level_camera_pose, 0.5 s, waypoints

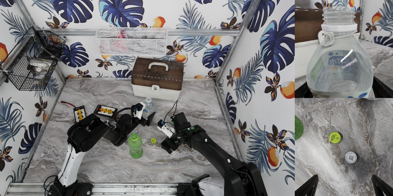R 114 806 353, -31 91 26, 66 1 75, 91. L 5 782 537, 66 3 75, 75 0 -66, 91. Camera 885, 0 78 62, 100 0 0
R528702338469591526566501575091 L501696384566503575575500434091

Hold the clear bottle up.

R528702338469591526566501575092 L501697384566504575575500434092
